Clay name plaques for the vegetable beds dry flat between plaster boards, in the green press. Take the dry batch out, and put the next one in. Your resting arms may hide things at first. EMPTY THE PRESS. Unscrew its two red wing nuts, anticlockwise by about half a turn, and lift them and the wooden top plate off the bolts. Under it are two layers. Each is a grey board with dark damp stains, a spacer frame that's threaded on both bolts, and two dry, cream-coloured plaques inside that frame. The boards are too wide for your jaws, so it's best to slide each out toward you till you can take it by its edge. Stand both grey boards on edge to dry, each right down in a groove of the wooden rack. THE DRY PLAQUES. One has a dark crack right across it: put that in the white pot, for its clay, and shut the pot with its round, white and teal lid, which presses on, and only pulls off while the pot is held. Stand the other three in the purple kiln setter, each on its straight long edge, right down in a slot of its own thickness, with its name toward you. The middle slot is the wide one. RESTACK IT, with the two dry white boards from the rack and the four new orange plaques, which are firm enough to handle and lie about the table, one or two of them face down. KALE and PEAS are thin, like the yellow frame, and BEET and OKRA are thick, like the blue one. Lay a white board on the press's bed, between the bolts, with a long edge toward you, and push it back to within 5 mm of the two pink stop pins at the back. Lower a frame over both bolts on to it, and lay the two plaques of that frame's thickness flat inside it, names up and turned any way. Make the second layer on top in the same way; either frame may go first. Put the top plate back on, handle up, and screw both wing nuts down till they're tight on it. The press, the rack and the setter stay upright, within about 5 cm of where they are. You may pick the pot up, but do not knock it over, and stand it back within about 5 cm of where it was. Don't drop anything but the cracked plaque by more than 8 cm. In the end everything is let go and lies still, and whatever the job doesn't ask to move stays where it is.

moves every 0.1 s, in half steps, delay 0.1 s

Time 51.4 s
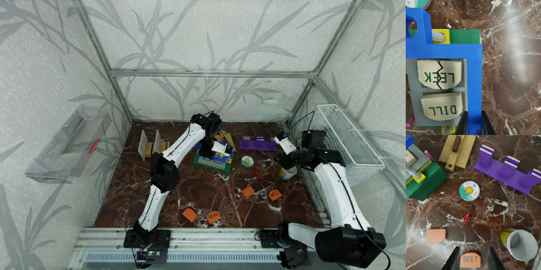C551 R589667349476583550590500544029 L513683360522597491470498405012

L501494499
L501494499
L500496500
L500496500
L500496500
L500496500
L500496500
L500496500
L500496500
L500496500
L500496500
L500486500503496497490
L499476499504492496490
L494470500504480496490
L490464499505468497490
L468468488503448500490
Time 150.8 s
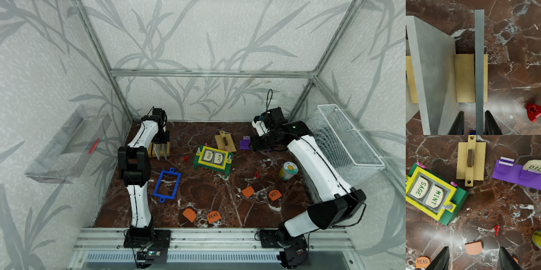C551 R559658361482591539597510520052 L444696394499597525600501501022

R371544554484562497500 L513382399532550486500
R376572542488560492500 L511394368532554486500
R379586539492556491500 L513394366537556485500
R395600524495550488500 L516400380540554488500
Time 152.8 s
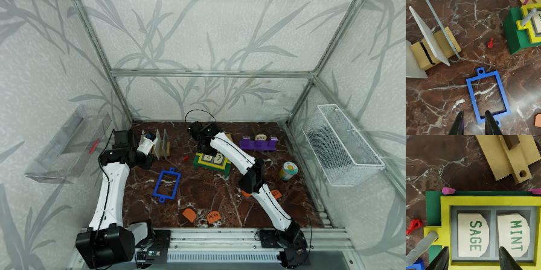C551 R511691374510595530596500471052 L443668351526583549589499454022

R499496501 L497494506
R499496501 L497494506
L499498504
L499498504
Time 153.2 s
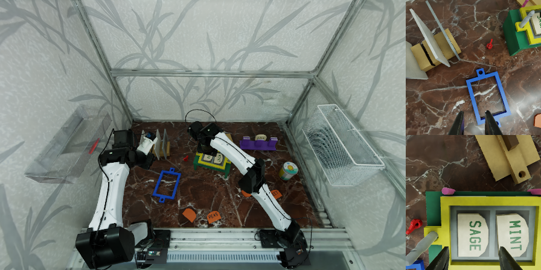C551 R511690374510595531596500471052 L443667351527582550589499454022

hold
hold
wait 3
R499510501
R499520501
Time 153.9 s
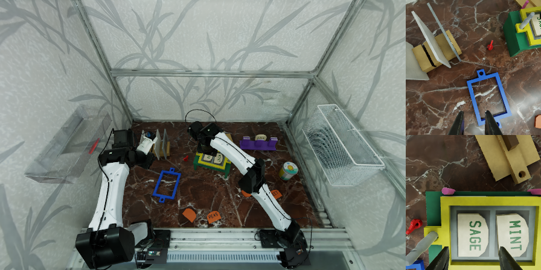C551 R511690374510595531596500471052 L443667351527582551589500454022

R500524500
R497504503505500507500
R492480506509500511500
R492484506509500511500
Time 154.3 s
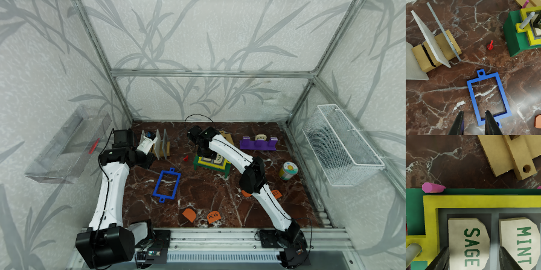C551 R512698373513595528596495471052 L443667351527582550589499454022

R495490506508500509500
R496490504506500508500
R495480503506500508500
R495480503505500507500
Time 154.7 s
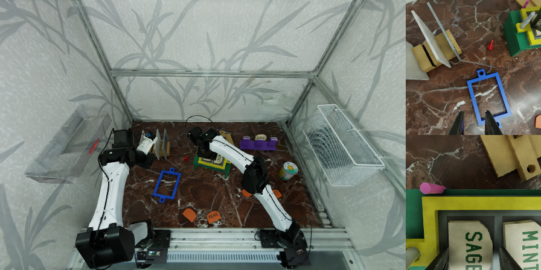C551 R511700373511595529596497471052 L443667351526582550589500454022

R499480501503500505500
R500480500
R500480500
R500480500
R501480499
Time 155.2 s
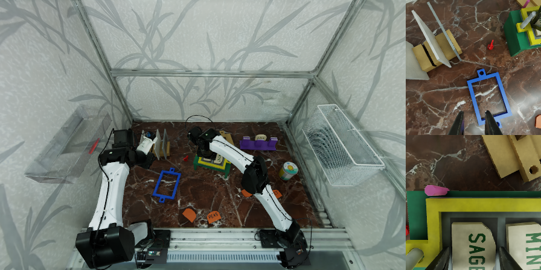C551 R511700374511595530596498471052 L443667351526582550589500454022

R501482499
R499486499
R499494499
hold
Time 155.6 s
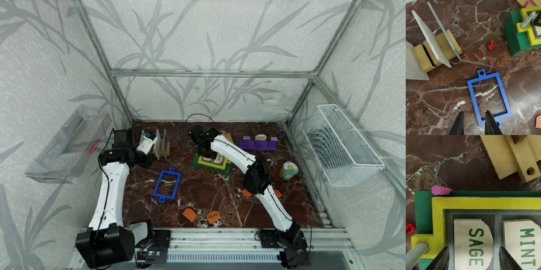C551 R511697374509595531596500471052 L443667351526582550589500454022

hold
hold
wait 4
R501508501
R501514501
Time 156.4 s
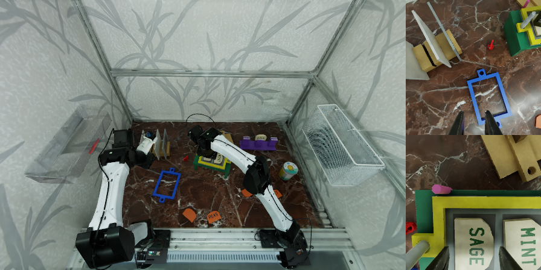C551 R511697374509595531596501471052 L443667351526582550589500454022

R501518501
R499510501
R496498504
R497498503
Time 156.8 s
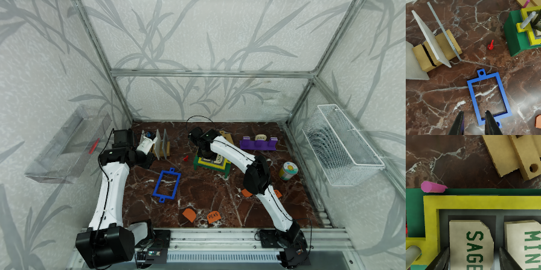C551 R511700373509595530596500471052 L443667351526582550589500454022

hold
hold
hold
hold
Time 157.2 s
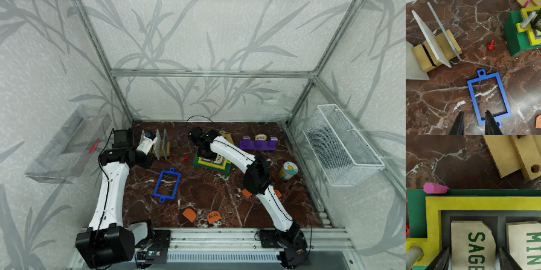C551 R511700373509595531596500471052 L443667351526582550589500454022

R500498500500500500460
R500498500500500500460
R500498500500500500460
R500498500500500500460
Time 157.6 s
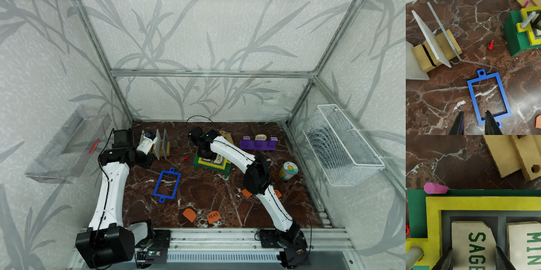C551 R511700373509595531596500471043 L443667351526582550589500454022

R500498500500500500460
R505496494497500497490
R512494489496500496490
R517478481493500493490
R521460476490498491490
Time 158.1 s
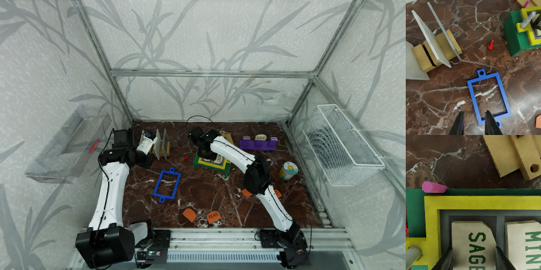C551 R511700373510595530596499471043 L443667351526582550589500454022

R512440484494498495490
R501436496500498500490
R509446478499494499490
R519462461493490493490
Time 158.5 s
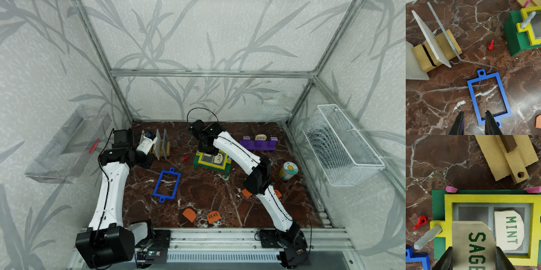C551 R511685373505594534596505471043 L443667351526582550589500454022

R526476459492482491490
R521458468500476497490
R544454472504466501490
R563460478507458504490
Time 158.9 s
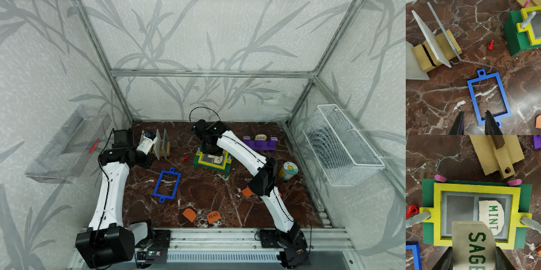C551 R516681367507595530598499478043 L443667351526582550589500454022

R598478483506452503490
R623486498507450504490
R635500511510448504490
R634510515512446505490
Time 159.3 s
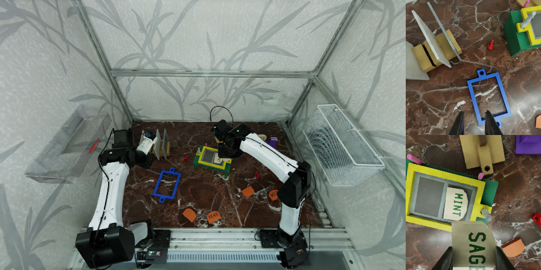C551 R536677360502596529600499497043 L443667351526582550589500454022

R620526519513450504490
R612536522513454504490
R581548527516462503490
R558556531516470503490
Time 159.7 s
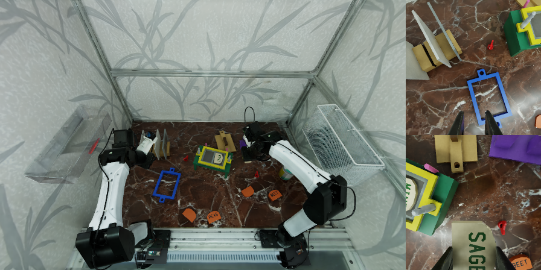C551 R561681359496595531599499513043 L443667351526582550589500454022

R516568536517478505490
R490576542517484508490
R468594533515488508490
R456610525509492505490
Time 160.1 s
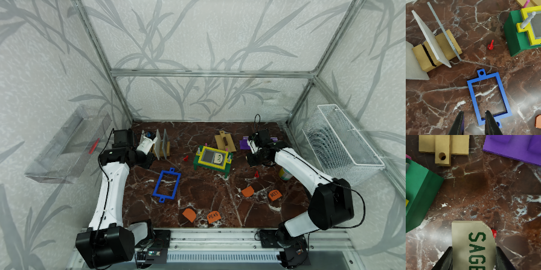C551 R567693360493594534598499521043 L443667351526582550589500454022

R458614516502492504490
R461612511499494501490
R475588513
R482568514502500504490
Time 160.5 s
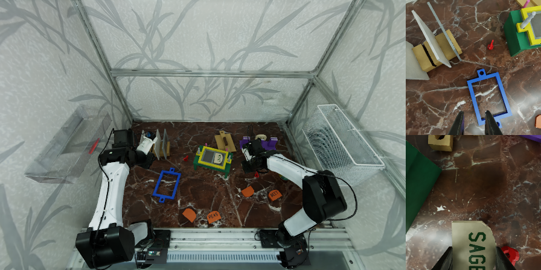C551 R564710359492594532597499525043 L443667351526582550589500454022

R487554515
R488550511500500503490
R492548503
R494546497494500500490
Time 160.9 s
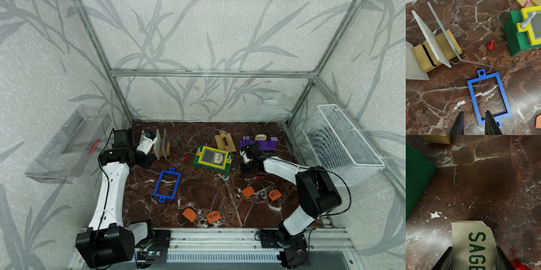C551 R563716360492594533597500525043 L443667351526582550589500454022

R494538497
R493530499
R494524497
R494524497
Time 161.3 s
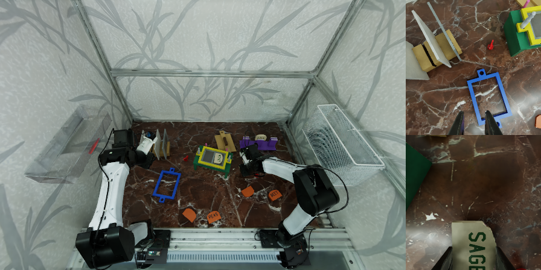C551 R563718360492594533597500525043 L443667351526582550589500454022

R494524497
R496522496
R496512496
R496504499
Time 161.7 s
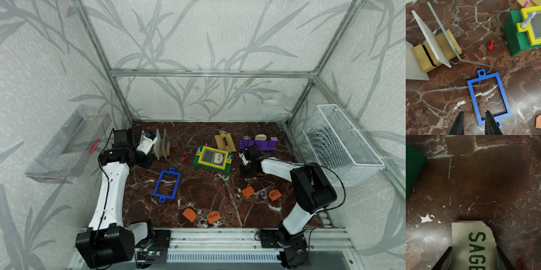C551 R563721359492595531597500525043 L443667351526582550589500454022

R496500502
hold
hold
hold
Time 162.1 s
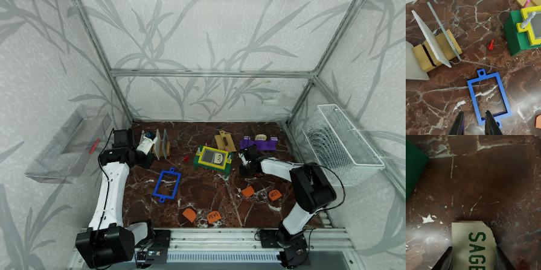C551 R562721359492595531597500525043 L443667351526582550589500454022

R504500493496500499537
R506498484493500496537
R506484484493500496532
R505466486494500497500
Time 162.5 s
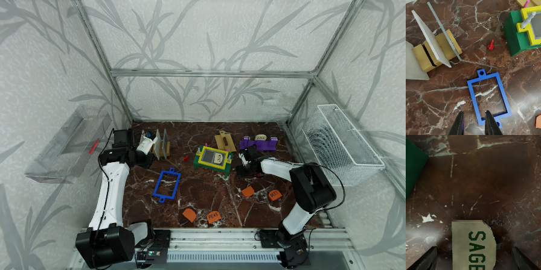C551 R562721359492595531597500525078 L443667351526582550589500454022

R502452486490510502500
R499438486489520509500
R494440489480546520500
R495448485469568529500
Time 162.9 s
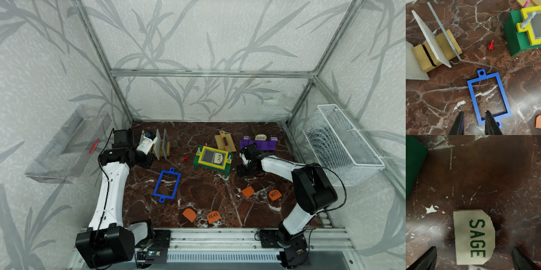C551 R562718357492597525598503519079 L443667351526582550589500454022

R498458485455592535500
R501468484444610541500
R505480483434622540500
R503484479428626538500
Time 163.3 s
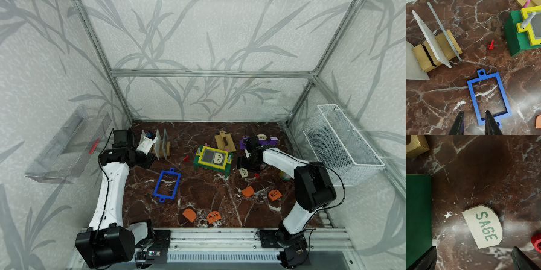C551 R560711358482597514595521477079 L443667351526582550589500454022

R500482482427622534500
R498482487427618531500
R500484492435604525500
R501486493440592522500
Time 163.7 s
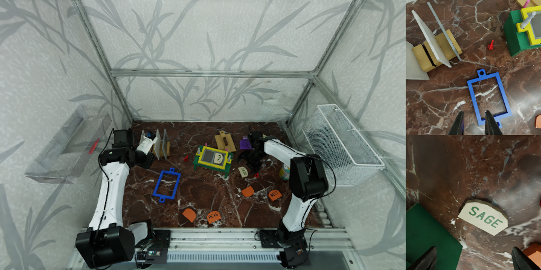C551 R560710360469595498561519423079 L443667351526582550589500454022

R504486490454568515500
R505488494465550512500
R507488493478532507500
R507490493483518504500
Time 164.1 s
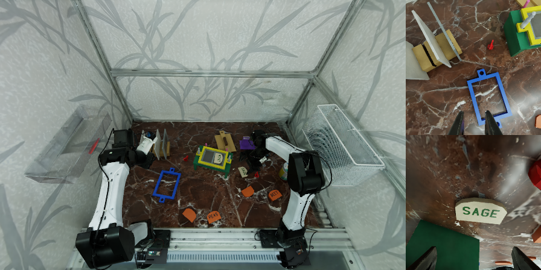C551 R559710360460591492532506405079 L443667351526582550589500454022

R508490491487510502500
R509492492492506500500
R509492492492506500500
R509492492493504499500
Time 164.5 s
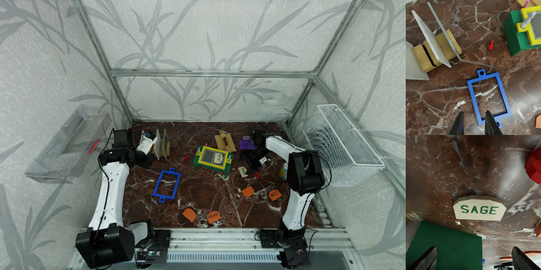C551 R559709360458590491527503404079 L443667351526582550589500454022

R508492494494504500500
R507496495
R504498496
hold
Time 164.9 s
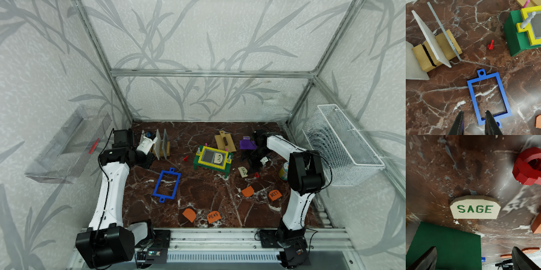C551 R560708360458590490525501403079 L443667351526582550589500454022

hold
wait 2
R500520503
R503536505
R503544505
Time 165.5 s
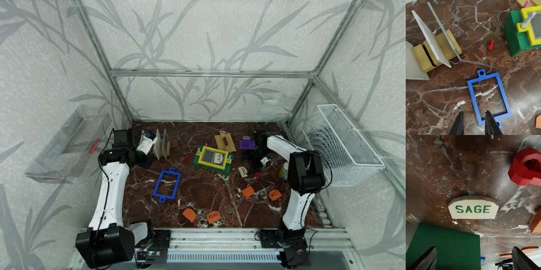C551 R560709360458590489525500403079 L443667351526582550589500454022

R504550501
R503546500
R501538501
R500534500
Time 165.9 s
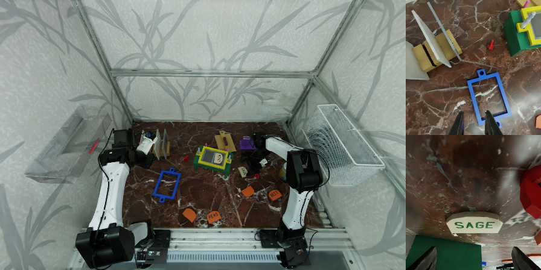C551 R561714360458590489524500403079 L443667351526582550589500454022

R500532500
R501532499
R501532499
R501530496
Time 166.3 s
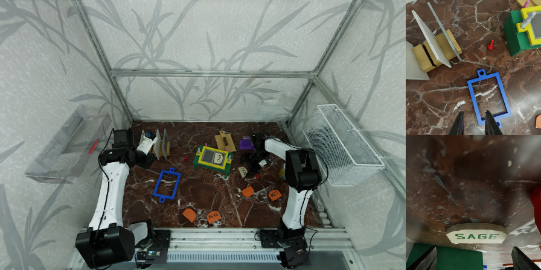C551 R561717360458590490524500403079 L443667351526582550589500454022

R501524496
R501518496
R501516496
R501514496
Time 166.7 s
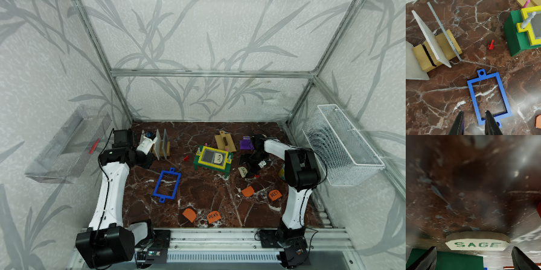C551 R561719361458590490524501403079 L443667351526582550589500454022

R503514494
R501514493
R501512493
R500508497
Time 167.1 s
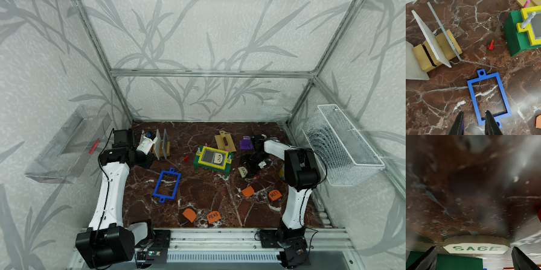C551 R561720360458590490524500403079 L443667351526582550589500454022

hold
hold
hold
hold
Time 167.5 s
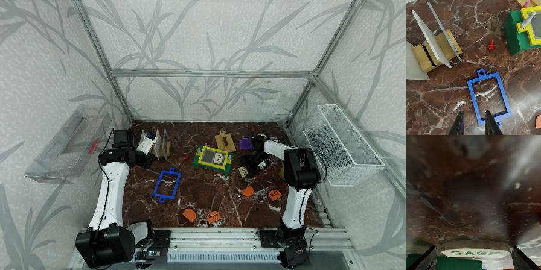C551 R561721360458590490525501403079 L443667351526582550589500454022

hold
R501500499500502500460
R501500499500502500460
R500498500500502500460
R500498500499500499460
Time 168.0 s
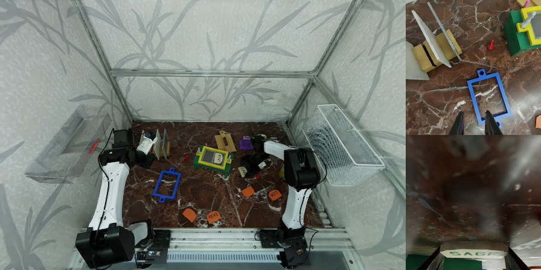C551 R561721360457590490525501403063 L443667351526582550589500454022

R500498500499500499460
R501498493497500497490
R502496489494500497490
R502482489
R504470490
R504454496503494497490
R503438505512490495490
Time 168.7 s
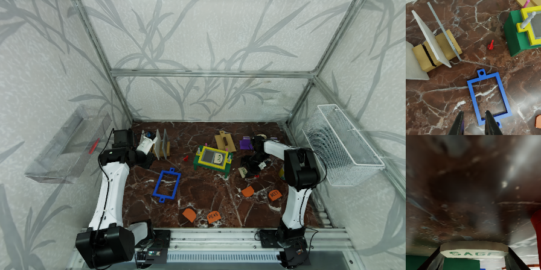C551 R561721358458590487525498403063 L443667351526582550589500454022

R507410519535478494490
R509386529553470491490
R519362544574458486490
R527356551587450481490
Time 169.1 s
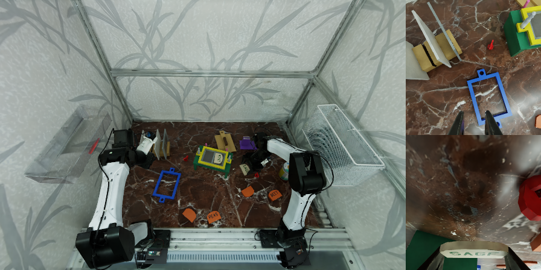C551 R562710360460592496532511406063 L443667351526582550589500454022

R543374563596446473490
R557394578600444466490
R582420592604446453490
R605432608607448443490
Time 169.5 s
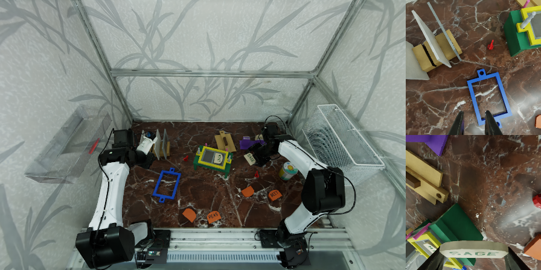C551 R567693366465590526556542429063 L443667351526582550589500454022

R624434614611452430490
R633422622613454419490
R633414619611458412490
R631408615608464406490
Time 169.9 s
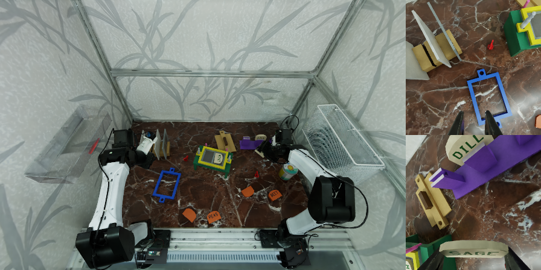C551 R586693377480580556581546463063 L443667351526582550589500454022

R620416600596470411490
R610420587583476416490
R590434573568482430490
R574454561553486440490
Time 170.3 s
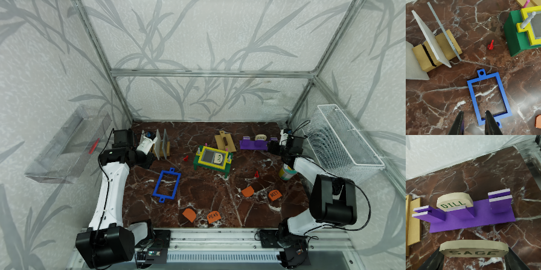C551 R604691387496560580597522488063 L443667351526582550589500454022

R555468544539490457490
R540470536529494467490
R523462528524496479490
R511458523522496485490
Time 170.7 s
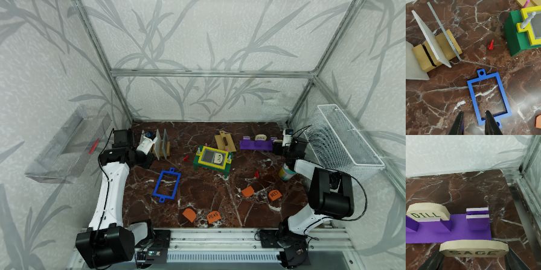C551 R613694391503552585600505494063 L443667351526582550589500454022

R507458519519498490490
R507462517518498492490
R505466515515498495490
R505466515515498495490
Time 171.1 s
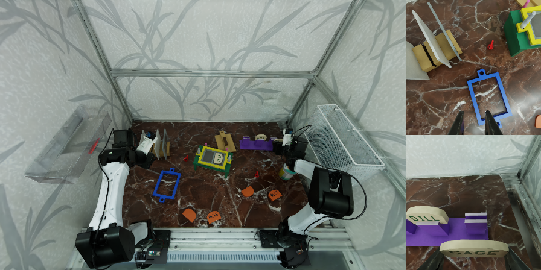C551 R613693392504550587600502495063 L443667351526582550589500454022

R505470512514500496490
R502476510511500497490
R502484507507500498490
R500490503
